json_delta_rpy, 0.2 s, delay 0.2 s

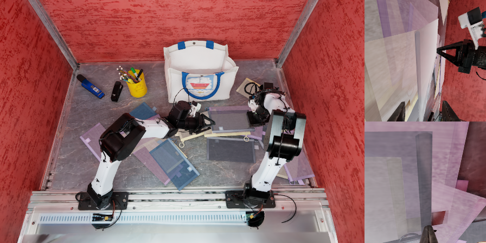R 335 -371 27, 2 0 -100, 13 -99 0, 0. L 320 -156 63, 10 -91 -40, 2 -40 92, 40. Camera -142 -30 982, 47 0 -88, -1 -100 -1

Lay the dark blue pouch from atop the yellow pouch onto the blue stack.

{"left": {"position": {"x": 1.4, "y": 2.8, "z": -1.2}, "rotation": {"roll": -0.2, "pitch": 0.1, "yaw": 0.5}, "grip": 0.18}}
